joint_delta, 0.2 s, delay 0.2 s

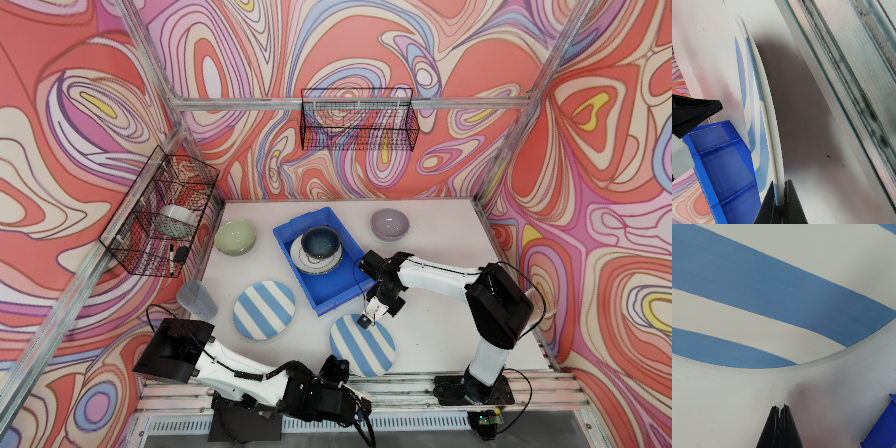R joints 44 104 67 -54 -7 -92, 212 -71 45, -9 8 -99, 70 72 0, 0. L joints -102 71 25 -16 -43 40, 59 45 67, 59 -48 -65, -49 43 -76, 4. Camera -128 66 890, 64 0 -77, -1 -100 -1

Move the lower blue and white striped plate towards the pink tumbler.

R427493637365502501500 L554570579598480574496
